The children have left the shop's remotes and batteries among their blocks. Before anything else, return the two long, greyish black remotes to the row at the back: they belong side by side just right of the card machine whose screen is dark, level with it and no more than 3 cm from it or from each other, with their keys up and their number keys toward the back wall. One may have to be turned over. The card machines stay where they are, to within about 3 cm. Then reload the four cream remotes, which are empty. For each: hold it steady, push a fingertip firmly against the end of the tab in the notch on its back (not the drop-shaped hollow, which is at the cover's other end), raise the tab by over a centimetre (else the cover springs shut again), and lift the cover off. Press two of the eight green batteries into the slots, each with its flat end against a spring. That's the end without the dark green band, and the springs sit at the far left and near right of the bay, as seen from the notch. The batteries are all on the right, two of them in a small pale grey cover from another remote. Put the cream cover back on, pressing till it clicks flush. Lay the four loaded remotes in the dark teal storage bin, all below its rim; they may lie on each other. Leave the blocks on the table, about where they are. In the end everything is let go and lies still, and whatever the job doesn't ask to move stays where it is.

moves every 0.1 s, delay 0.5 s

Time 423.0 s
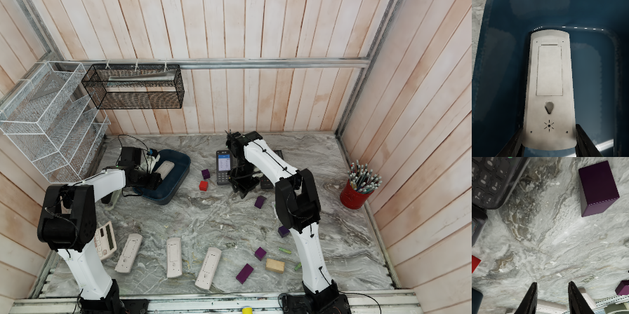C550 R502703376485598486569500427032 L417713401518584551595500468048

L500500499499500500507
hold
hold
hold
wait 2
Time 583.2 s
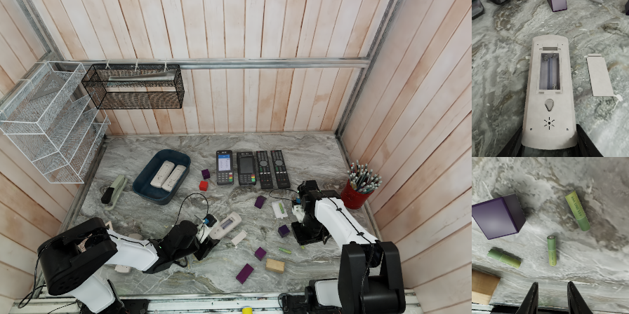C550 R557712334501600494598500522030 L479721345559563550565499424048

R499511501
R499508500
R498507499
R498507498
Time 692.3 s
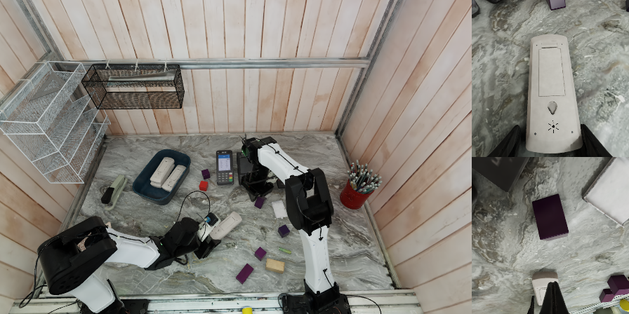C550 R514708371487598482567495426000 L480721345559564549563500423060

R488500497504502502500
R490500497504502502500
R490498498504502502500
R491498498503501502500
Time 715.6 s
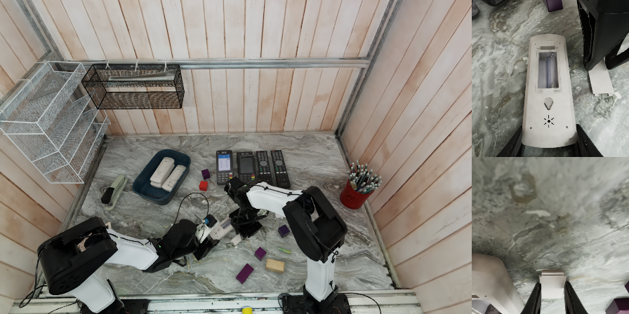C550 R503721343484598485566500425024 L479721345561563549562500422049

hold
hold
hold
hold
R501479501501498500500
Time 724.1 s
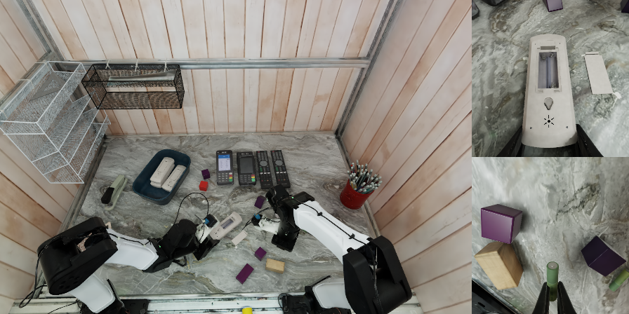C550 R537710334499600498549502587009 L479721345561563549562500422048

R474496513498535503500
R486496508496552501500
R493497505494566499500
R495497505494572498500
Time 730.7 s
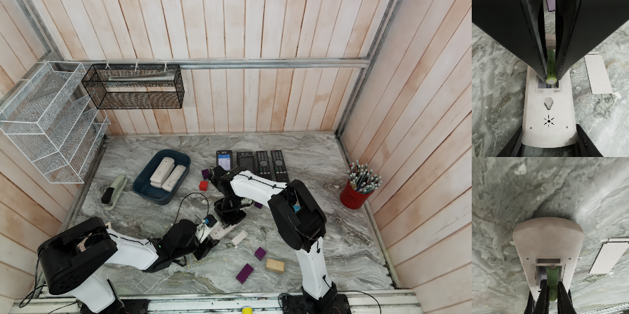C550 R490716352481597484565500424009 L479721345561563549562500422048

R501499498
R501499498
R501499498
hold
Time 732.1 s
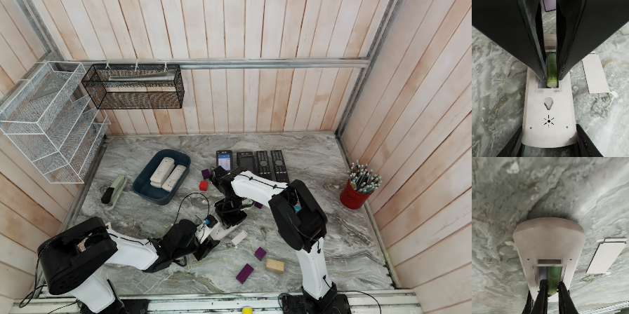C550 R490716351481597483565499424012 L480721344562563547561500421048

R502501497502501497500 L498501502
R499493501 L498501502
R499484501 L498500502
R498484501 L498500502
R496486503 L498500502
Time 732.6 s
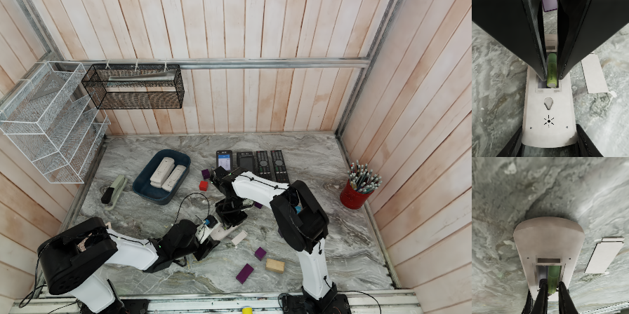C550 R491716350481597484565500424012 L480721344562563547561500421048

R490492508505500502500
R487496511506500504500
R484498513507500505500
R484498513507501505500
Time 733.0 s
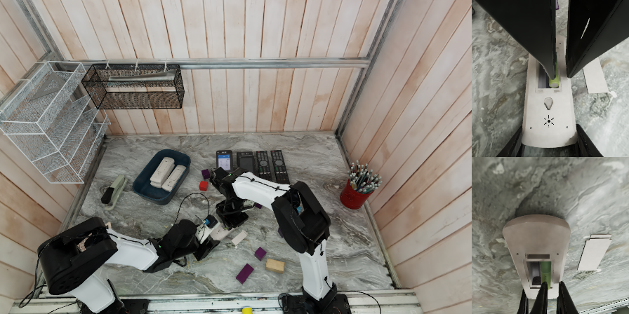C550 R492715348484597483565498424012 L480721344562563548561500421048

R485498513507501505500
R487498511506501504500
R488498511506501504500
R489498510505500503500
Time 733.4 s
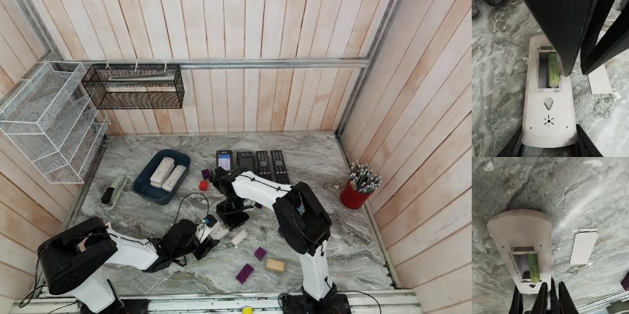C550 R493713347485597482565496424012 L479721345561563548562500422048

R489498510505500503500
R491498509505500503500
R493498508504501502500
R495498506503501502500
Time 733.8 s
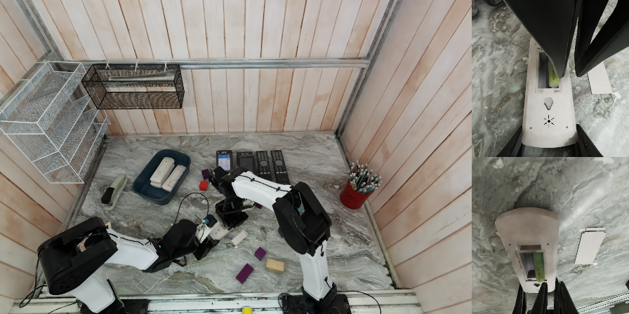C550 R492713348484597483565498424012 L479721345561563548562500422048

R498498503
R499498502
hold
hold
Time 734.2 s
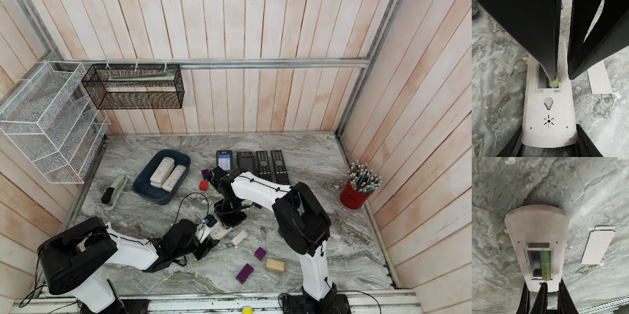C550 R490713349482597486565501424012 L479721345561563548562500422048

hold
R500499500500500500495
R500499500500500500495
R500500500500500500494
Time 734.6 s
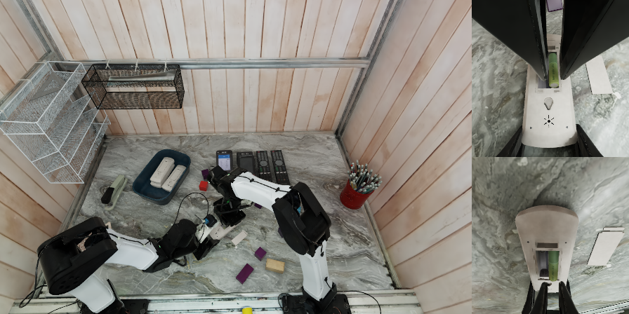C550 R489713351481597488564503423012 L479721345561563548562500422048

R500500500500500500495
hold
hold
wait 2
R501503500499499499500
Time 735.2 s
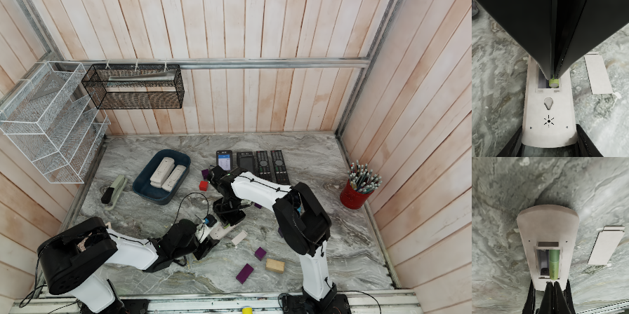C550 R489713351480597489564504423001 L479721345561563548562500422048

R501506500498499498500
R501509500497499497500
R503513498496499496500
R504517497496499495500
R505518496495499495500
R505516496496499496500
R504514496496499496500
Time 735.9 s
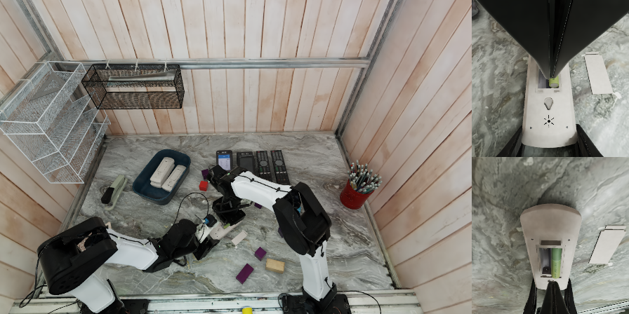C550 R488712351480597489564505423000 L479721345561563548562500422048

R504513496496499497500
R504513496496499497500
R504511496497499497500
R503507497
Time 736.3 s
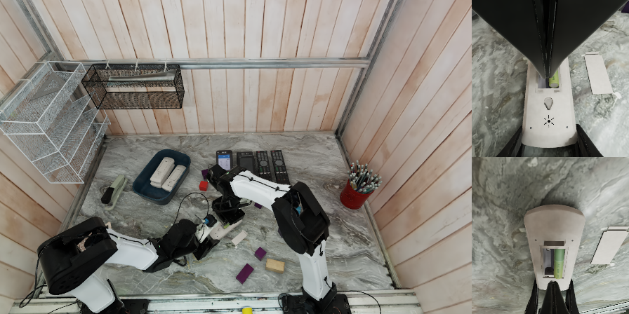C550 R488713352481597489564504423000 L479721345561563548562500422048

R502503498
R502503498
R502503498
R502503498
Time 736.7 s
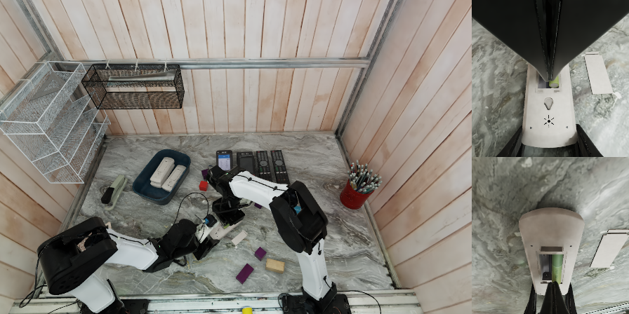C550 R489715351482598487564501423000 L479721345561563548562500422048

R502503498
R502503498
R502503499
R502503498
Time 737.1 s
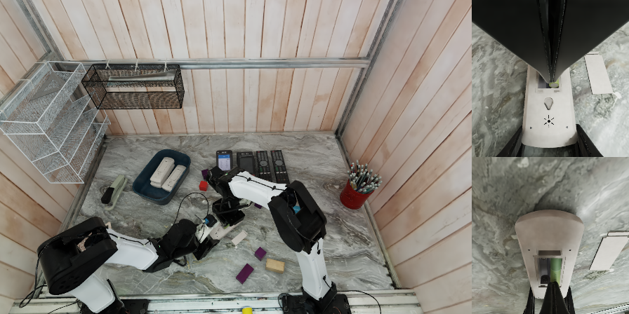C550 R489715351483598486565501424000 L479721345561563548562500422048

R501502498
R501502499
R502502499
R504507497499500498500
R506512495498501496500
R509518493497501494500
R512523491496501492500
R515529489494500491500
R518534487493500489500
R519537486493500488500
R521539486492501487500
R518533488494500489500
R518532488494500489500
R511518493497500493500
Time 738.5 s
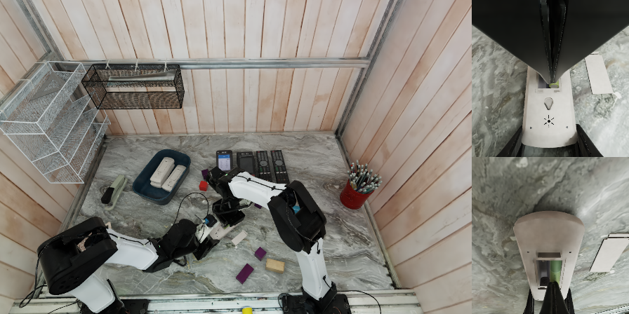C550 R489716351483598486565500424000 L479721345561563548562500422048

R504505498500501497500
R503485499501499499500
R502466500501497500500
R507456500501490500500
R508448502502485502500
R517453503502480503500
R526459501502477503500
R534465503503474504500
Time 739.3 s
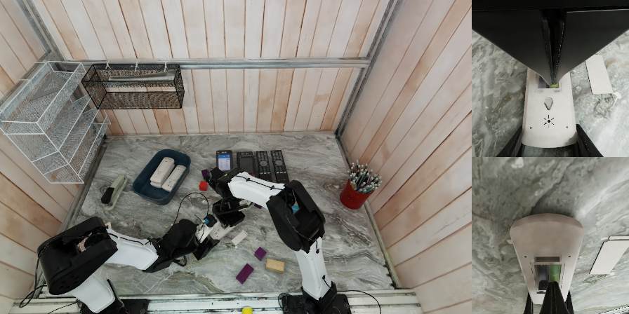C550 R490717350485598485565498424000 L479721345561563548562500422048

R536468503504471505500
R538473504504469506500
R542478502504468505500
R545482501503468504500
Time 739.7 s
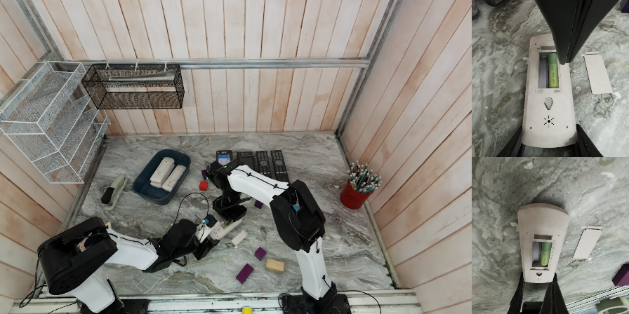C550 R493709350490597480575494434000 L479721345561563548562500422048

R545483502504468504500
R529482503505476505500
R530483503505476505500
R533483504505474505500
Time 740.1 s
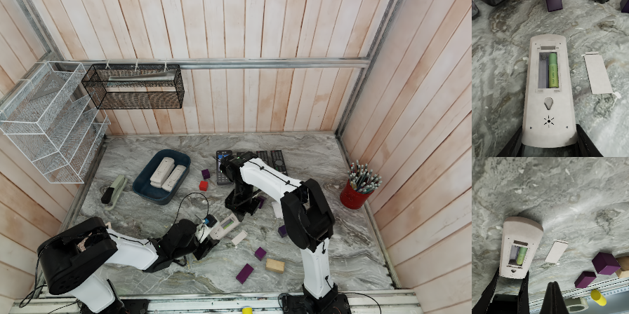C550 R505704351494597476589494455000 L479721345561563548562500422048

R526484503505479504500
R530484504505478504500
R534484505505475504500
R526485503505480504500
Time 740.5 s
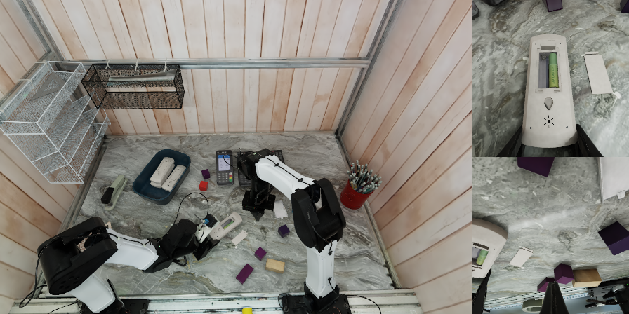C550 R519704351499596472598494479000 L479721345561563548562500422048

R530485504505478504500
R534485504505476504500
R526486504505480504500
R529486505505478503500
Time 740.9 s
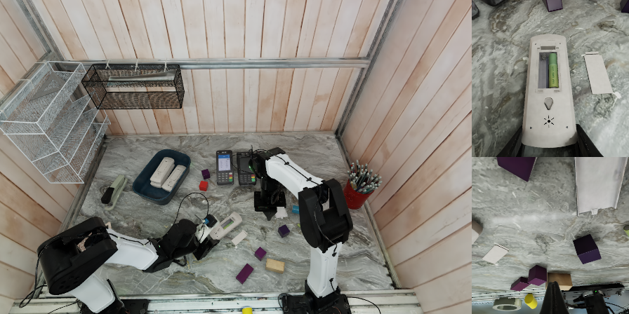C550 R529704352504596471600496499000 L479721345561563548562500422048

R531487505505475503500
R534492504505472503500
R536495506505470503500
R530504508506471503500
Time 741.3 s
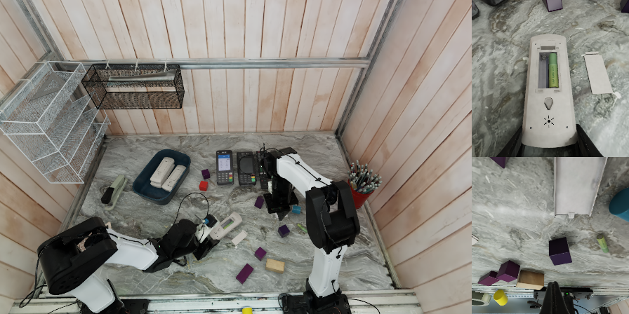C550 R539703352507595471598498519000 L479721345561563548562500422048

R522510511507473503500
R512507512508480503500
R506506515509485504500
R502505516510489503500
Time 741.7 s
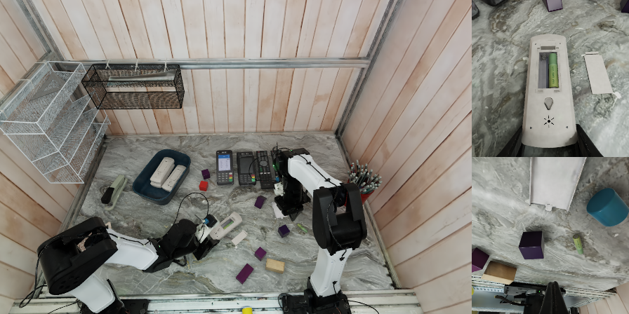C550 R550704351512595471592500540000 L479721345561563548562500422048

R501506514509492503500
R500505513509494503500
R499503513508496503500
R499503512508497502500
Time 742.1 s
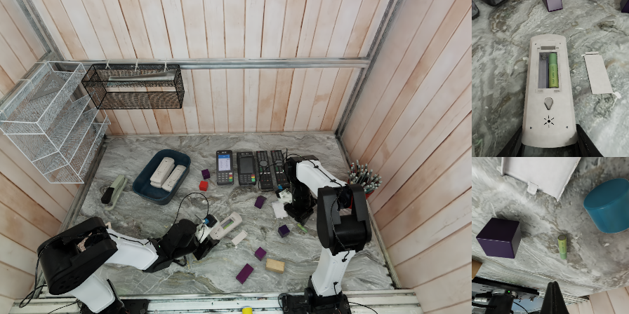C550 R558709350517594471581503559000 L479721345561563548562500422048

R499502512507497502500
R500503511507497502500
R500503511506497502500
R499501510506498502500
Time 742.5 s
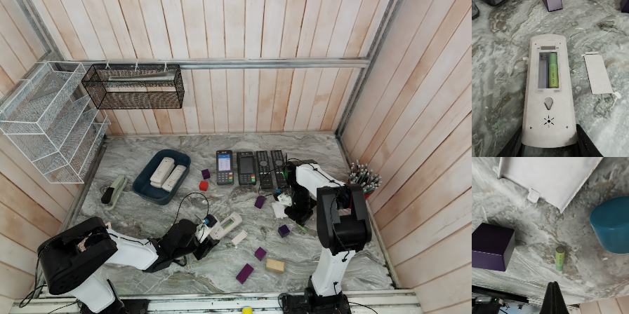C550 R558713351518595474575503566000 L479721345561563548562500422048

R499499510506500502500
R499497510505500502500
R498496509505500502500
R498496509505500502500
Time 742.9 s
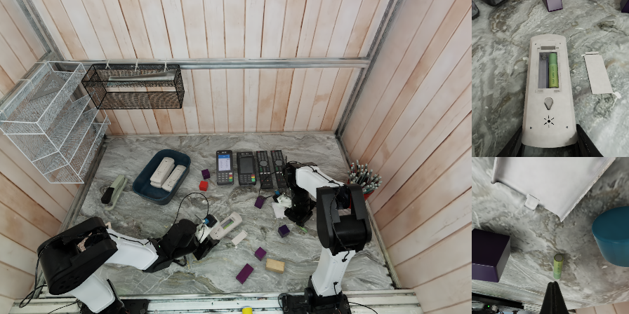C550 R559716351519595477573503569000 L479721345561563548562500422048

R498495509505501502500
R498495508505501502500
R498495506504501502500
R498495505503500501500
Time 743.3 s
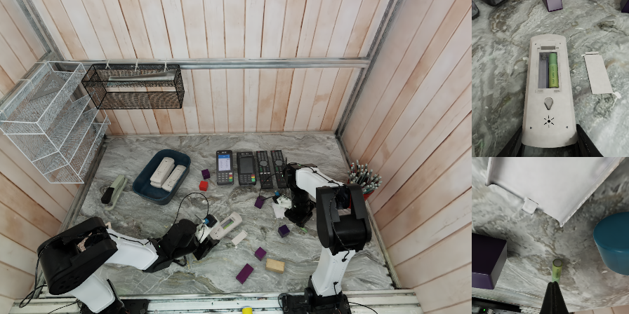C550 R559717352519596477572502570000 L479721345561563548562500422048

R498494504503500501500
R499495504
R499496503
R499498502
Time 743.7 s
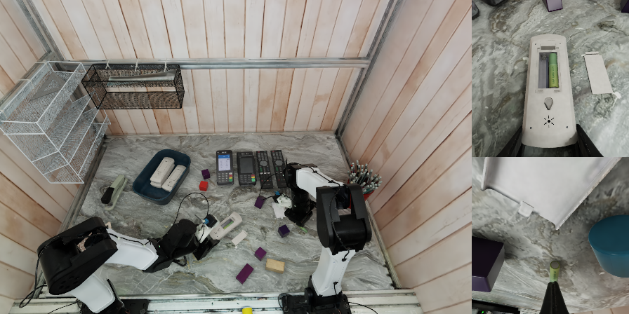C550 R559717353519596479572501570000 L479721345561563548562500422048

hold
hold
hold
R500500500500500500522
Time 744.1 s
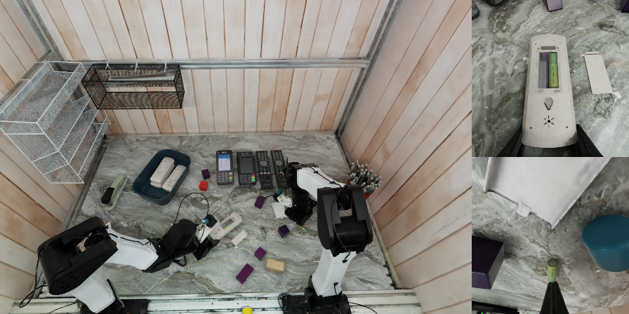C550 R559716354518596481572500570000 L479721345561563548562500422048

R500500500500500500522
R500500500500500500515
hold
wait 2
R499505500
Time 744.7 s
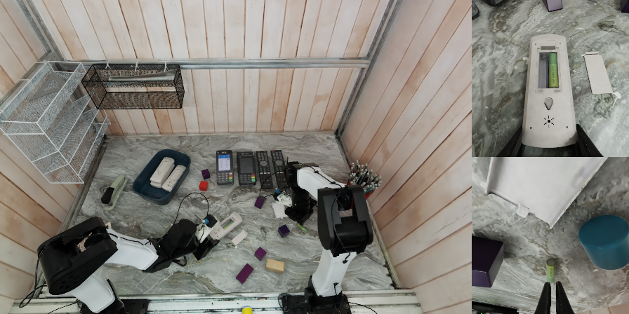C550 R559716354518597482572500570014 L479721345561563548562500422048

R499508499
R500511499500501501500
R500511497
R500513495
R500514494
R500516493
R500517493497501500500
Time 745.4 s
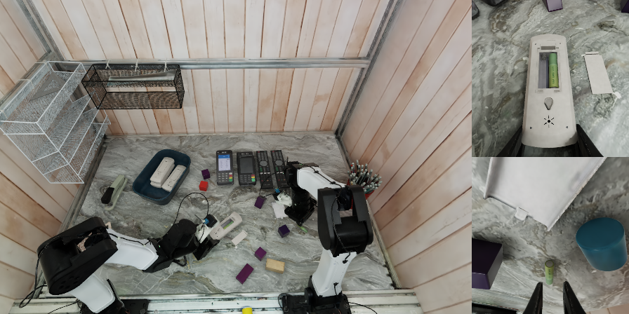C550 R559716355518597483572499570021 L479721345561563548562500422048

R500515493497501500500
R500513493496501500500
R501512493496501500500
R501511492496501500500
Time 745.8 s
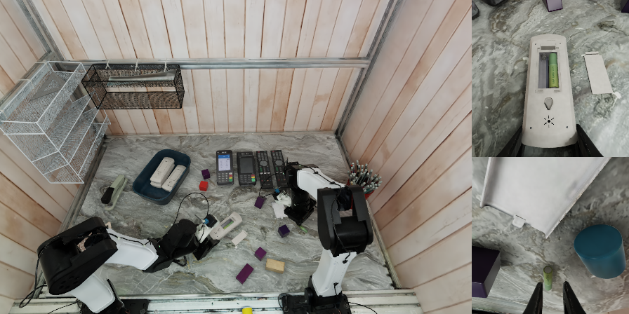C550 R559717355518597485572498570021 L479721345561563548562500422048

R501511492495501500500
R501511491495501500500
R501509493496500500500
R500505495
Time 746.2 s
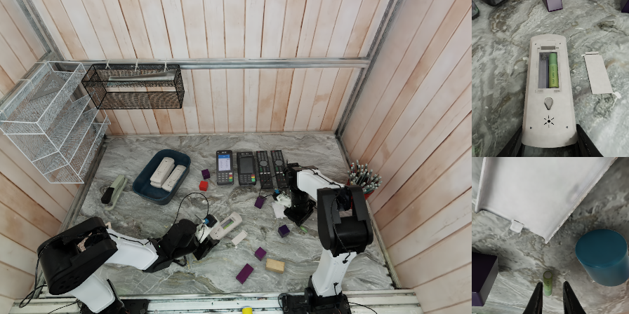C550 R558719356517597486572497570021 L479721345561563548562500422048

hold
hold
hold
R500500499500500500494
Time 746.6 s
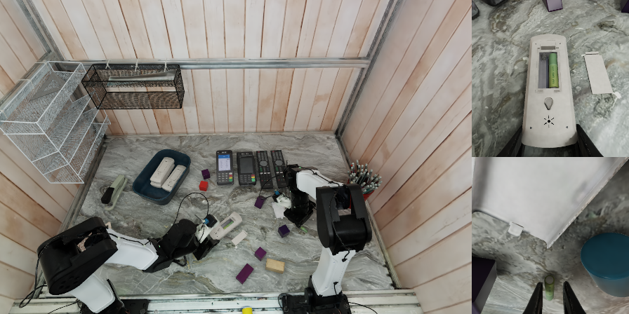C550 R559721354517597483572499569021 L479721345561563548562500422048

R500500500500500500494
R500500500500500500489
R500500500500500500491
R500500500500500500494
hold
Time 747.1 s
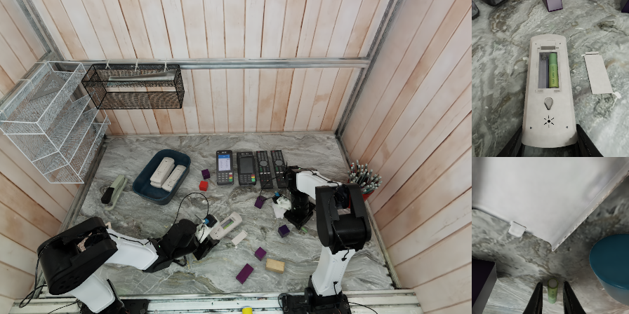C550 R559721354517597482572500569020 L479721345561563548562500422048

hold
hold
R498482500500504500500
R496463500501507500500
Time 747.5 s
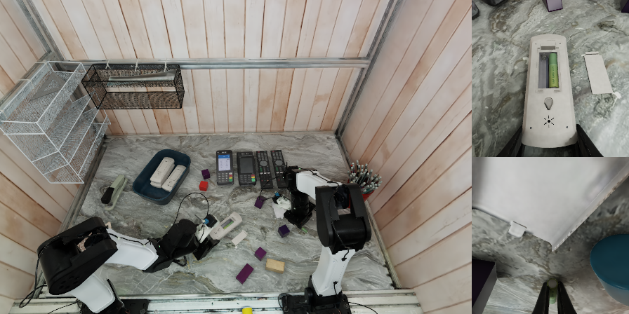C550 R559721354517597482572500569009 L479721345561563548562500422048

R492452501502514501500
R489447501504521501500
R481454497504526502500
R474462494502528502500
R467473493502528502500
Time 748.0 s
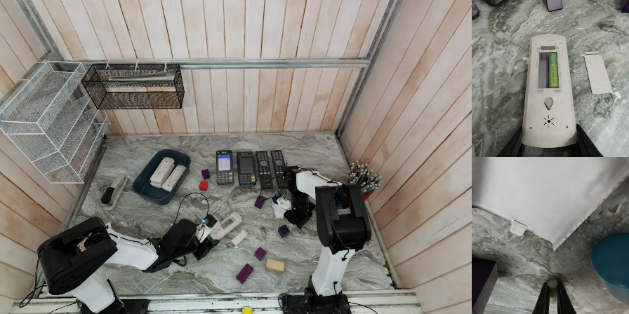C550 R559720353517597481573501569009 L479721345561563548562500422048

R465478495503530502500
R463484497504531502500
R460486500505532502500
R457488503506532502500
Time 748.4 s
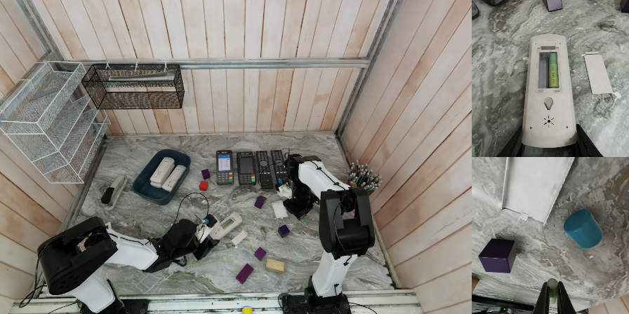C550 R555708356512598483584499554009 L479721345561563548562500422048

R456489505506532502500
R455491507506532502500
R455493509506533502500
R454496509506533502500
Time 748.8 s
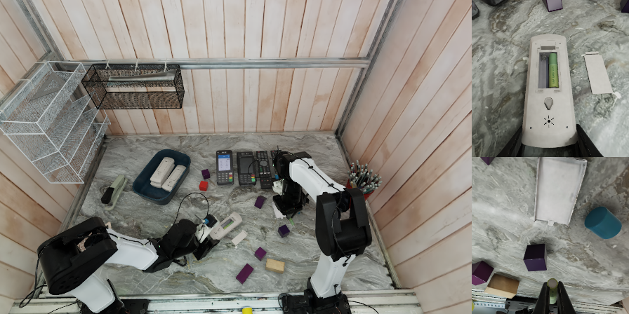C550 R545704354507598482595500532009 L479721345561563548562500422048

R455497509506533502500
R454496510506533502500
R454495512507533502500
R454495512507533503500
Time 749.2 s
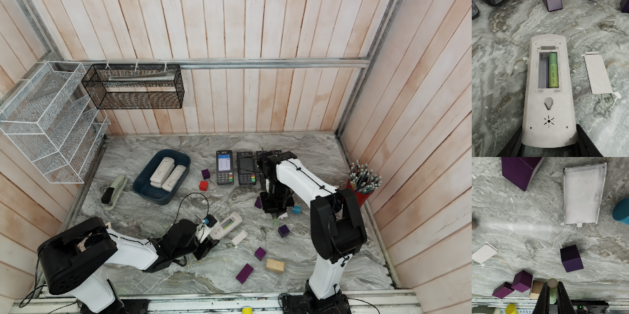C550 R531703354501599485600500506009 L479721345561563548562500422048

R454495511507533503500
R457495511507533503500
R458496512507533503500
R461498512507531503500
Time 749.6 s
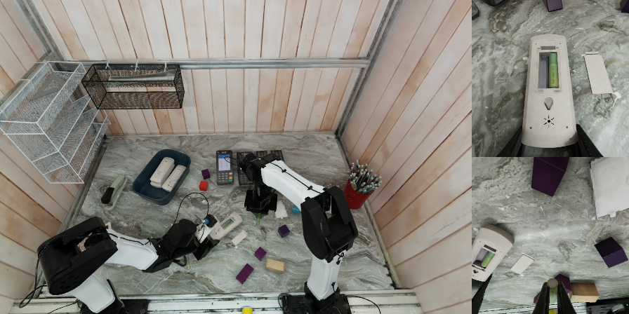C550 R518703354497599489598500478009 L479721345561563548562500422048

R464500512507529502500
R475499511506522501500
R483500512506517500500
R490501512506514500500
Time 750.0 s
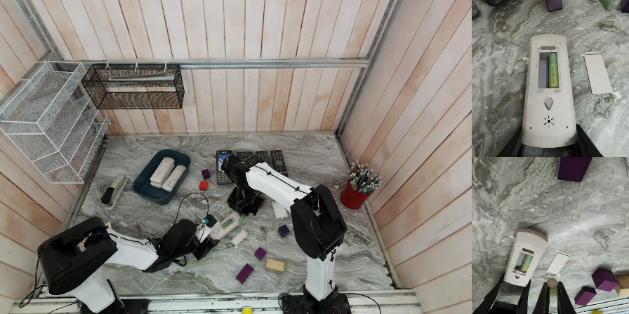C550 R504703355493600494588503452009 L479721345561563548562500422048

R493506511505511499500
R494509509504508498500
R496511507503506497500
R498511506503505497500
